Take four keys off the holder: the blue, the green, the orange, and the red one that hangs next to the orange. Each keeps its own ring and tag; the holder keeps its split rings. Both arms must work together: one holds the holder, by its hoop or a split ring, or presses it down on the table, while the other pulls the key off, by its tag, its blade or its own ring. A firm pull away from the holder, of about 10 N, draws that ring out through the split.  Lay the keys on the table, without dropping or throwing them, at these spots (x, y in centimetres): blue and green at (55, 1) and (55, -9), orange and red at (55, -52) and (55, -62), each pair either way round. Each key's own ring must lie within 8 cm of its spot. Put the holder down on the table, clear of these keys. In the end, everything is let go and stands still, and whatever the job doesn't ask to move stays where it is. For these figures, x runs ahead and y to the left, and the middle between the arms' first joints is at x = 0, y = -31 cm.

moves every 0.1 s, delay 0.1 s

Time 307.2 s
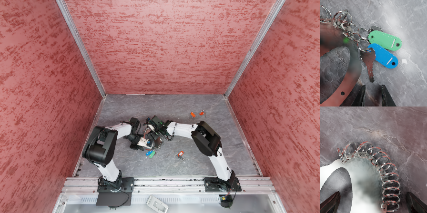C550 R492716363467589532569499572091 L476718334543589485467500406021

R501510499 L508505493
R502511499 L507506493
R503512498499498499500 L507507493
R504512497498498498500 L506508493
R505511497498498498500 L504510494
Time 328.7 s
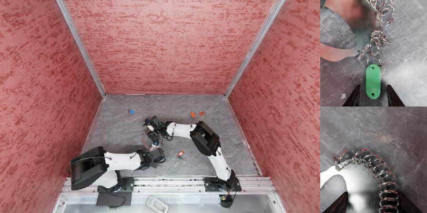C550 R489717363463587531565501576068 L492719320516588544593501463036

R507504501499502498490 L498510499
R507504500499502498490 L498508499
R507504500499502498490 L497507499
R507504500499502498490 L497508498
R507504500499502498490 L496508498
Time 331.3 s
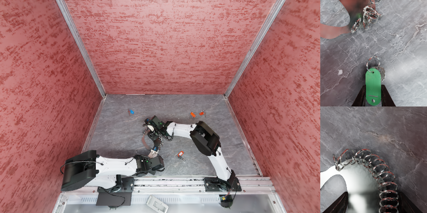C550 R489717363463587531565501576068 L490716308517590540591501459020

R506505500499502498490 L494481493502496500490
R506505500499502498490 L497477500503496499490
R506505500499502498490 L501476504504496499490
R506506500499502498490 L503474504504497498490
R506506500499502498490 L503475504505497498490
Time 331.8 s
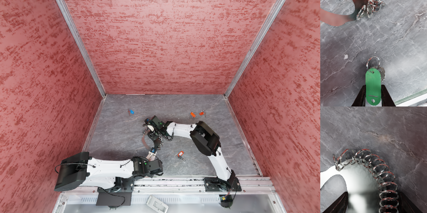C550 R489717363463587531565501576068 L488712305515591539592502461020

R506505500499502498490 L502477504504498498490
R506506500499502498490 L502478504504498498490
R506505500499502498490 L502478504504498498490
R506505500499502498490 L503479504504498497490
R506505500499502498490 L503481504504498497490
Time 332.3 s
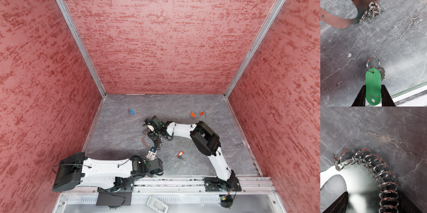C550 R489717363463587531565501576068 L487708305514591539592503461020

R506505500499502498490 L504482505504498497490
R506505500499502498490 L504484505504498497490
R506506500499502498490 L505485505504498497490
R506505500499502498490 L505486505504498497490
R506506500499502498490 L505486505505498497490
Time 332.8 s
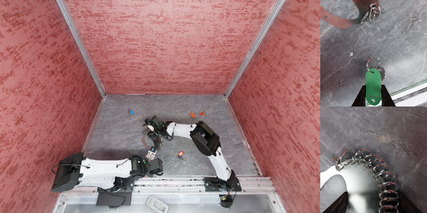C550 R489717363463587531565501576068 L487708305514591539592503461020

R506506500499502498490 L506485505505498497490
R506506500499502498490 L505487505504498497490
R506506500499502498490 L502492504503499498490
R506506500499502498490 L499498502
R506506500499502498490
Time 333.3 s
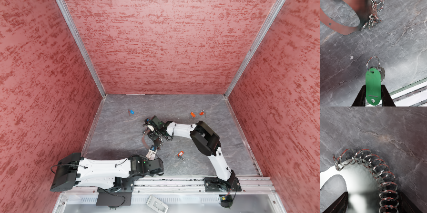C550 R489717363463587531565501576068 L489704306516589543593502463020

R506506500499502498490
R506505500499502498490 L499502499
R506505500499502498490 L499502499
R506506500499502497490 L499502499
R506506500499502498490 L499502499
R506505500499502498490 L499502499
R506505500499502498490
R506506500499502498490
R506505500499502498490 L499502500
R506506500499502498490
R506506500499502498490
R506505500499502498490
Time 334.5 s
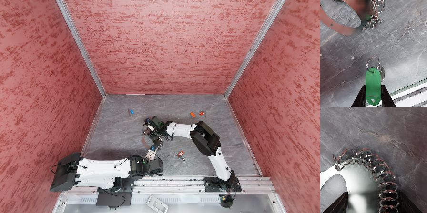C550 R489717363463587531565501576068 L488704306516589544593502463020

R506506500499502498490
R506505500499502498490
R506506500499502498490
R506506500499502498490
R506506500499502498490
R506505500499502498490
R506506500499502498490
R506505500499502498490
R506506500499502498490
R506506500499502498490
R506506500499502498490
R506506500499502498490
R506505500499502498490
R506505500499502498490
R506506500499502498490
R506506500499502498490
R503501499499501499490 L498499504
R499497499500500500490 L497497509
R499496499500500500514 L491495519
R499495499 L487492526499500499490
R500495499500500500511 L482492530500500499490
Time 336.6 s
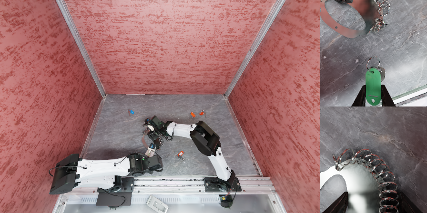C550 R490717363464588531565500576080 L485703312514589544594502466020

R498494500 L479494530
R498493500500500501508 L477497529500503500490
R498491500500500501509 L477497529500504499490
R497485499500500501506 L479496530500505499490
R495478497 L480496531501505498490
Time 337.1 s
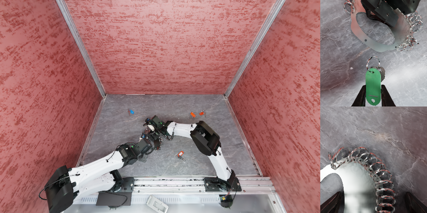C550 R491717364464588531566500575088 L472702325510590543596503473020

R495463497 L482495531501505498490
R493449498 L483495532502506498490
R490449500502499505500 L493495523502507497490
R491441501504498508500 L497492528503506497490
R490431503507498512500 L498490535504505496490
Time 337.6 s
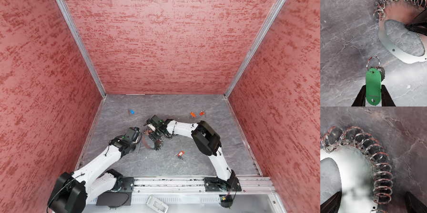C550 R497717360476594524567498575088 L462704333508591541596503473020

R484431506509498514500 L500488532505503496490
R491433503510498516500 L504487540507502496490
R499441498510497516500 L508487545508503496490
R507448495509497515500 L508490554507501496490
R503446499510497517500 L507489559507500496490
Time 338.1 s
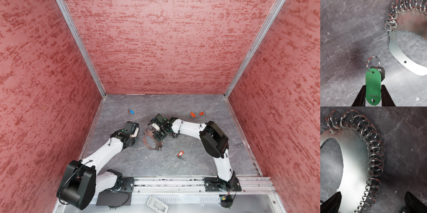C550 R508710356480595522567497574088 L460706344508592538596503474020

R489446505512497519500 L508488560508499496490
R479449509512497519500 L508488561508499496490
R469453512512496519500 L506490559508499496490
R466455514512496519500 L505491558507499496490
R466456514512496519500 L505492558507498496490
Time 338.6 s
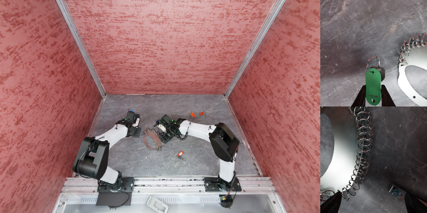C550 R514707353480595523568496574088 L460708363507592540597502476020

R466456514511497519500 L505491558507498497490
R466455514511497519500 L505492558507498497490
R466455514511497519500 L504492557506498497490
R468457514511497518500 L503493556506498497490
R472465513510498515500 L503493555505498497490
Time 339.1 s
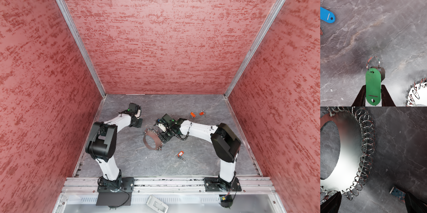C550 R512703354473593525567499574088 L460709383507591542598502480020

R478477511507499510500 L503495553505498498490
R485487509505499507500 L503497551504498498490
R490493506503500504500 L502503544503498498490
R494497503 L501507536
R498500501 L501507527
